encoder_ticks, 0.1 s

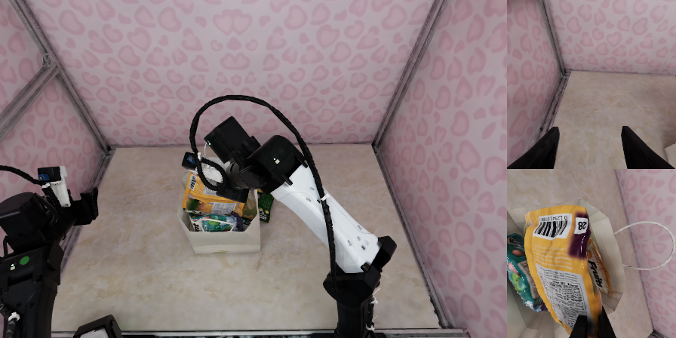R joints 50 107 135 -81 11 -34, 301 1 345, 51 34 -79, 86 -27 44, 10. L joints 21 47 50 -24 15 6, 299 373 302, 93 8 -35, 9 -100 0, 64. Camera -116 -66 880, 64 1 -77, -1 -100 -1
2615,3265,3581,1128,2170,1666,10,2292,2583,2622,1772,2223,2116,64

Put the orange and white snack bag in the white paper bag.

2632,3261,3556,1126,2244,1656,7,2292,2583,2622,1772,2223,2116,64
